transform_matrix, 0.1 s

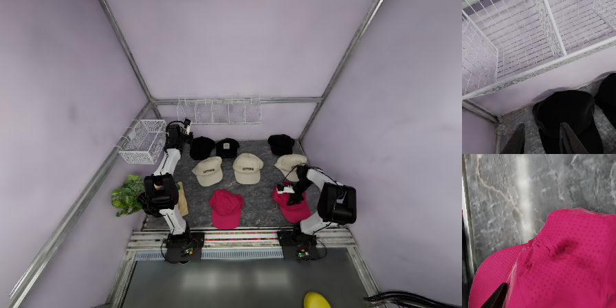R 193 -291 57, -25 37 -89, 95 -7 -30, 59. L 573 328 274, 93 -9 -35, -21 -93 -31, 31. Camera -104 60 872, 63 -1 -77, -2 -100 0
right matrix: 0.176 0.952 -0.251 0.193 0.925 -0.073 0.373 -0.291 0.337 -0.297 -0.893 0.057; gripper: 0.059
left matrix: 0.301 -0.208 0.931 0.573 -0.358 -0.929 -0.092 0.328 0.884 -0.306 -0.354 0.274; gripper: 0.031

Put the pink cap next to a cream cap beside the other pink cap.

right matrix: 0.158 0.964 -0.213 0.201 0.932 -0.074 0.355 -0.293 0.327 -0.254 -0.910 0.056; gripper: 0.019
left matrix: 0.303 -0.208 0.930 0.573 -0.358 -0.929 -0.091 0.328 0.884 -0.305 -0.355 0.274
